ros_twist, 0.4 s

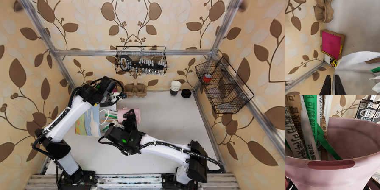R 256 -23 283, 96 -9 -27, 28 9 96, 90. L 369 136 318, 64 11 -76, -75 -12 -65, 4. Camera -122 -94 898, 67 3 -74, 4 -100 0

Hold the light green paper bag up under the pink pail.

right_twist: {linear: {x: 0.000, y: -0.002, z: -0.003}, angular: {x: 0.00, y: 0.00, z: 0.00}}
right_gripper: {position: 0.085}
left_twist: {linear: {x: 0.000, y: 0.000, z: 0.000}, angular: {x: 0.00, y: 0.00, z: 0.00}}
left_gripper: {position: 0.000}
